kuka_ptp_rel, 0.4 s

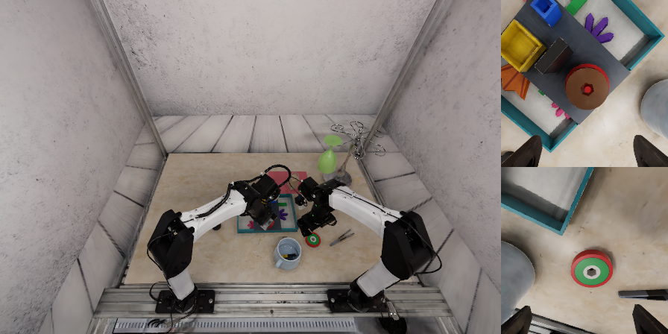R joints 29 92 68 -69 -1 -1, 234 -176 97, -4 -2 -100, 49 -87 0, 90. L joints -47 97 79 -53 0 -1, 269 30 133, 23 -22 -95, -71 -71 -1, 77. Camera -144 76 886, 67 0 -74, 0 -100 0

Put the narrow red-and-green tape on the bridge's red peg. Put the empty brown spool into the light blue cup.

R: PTP_REL {A1 -1.26, A2 -1.73, A3 -5.05, A4 3.35, A5 -0.20, A6 -1.20}
L: PTP_REL {A1 0.00, A2 5.49, A3 8.23, A4 -5.05, A5 0.04, A6 0.00}
L: GRIP(77.9)
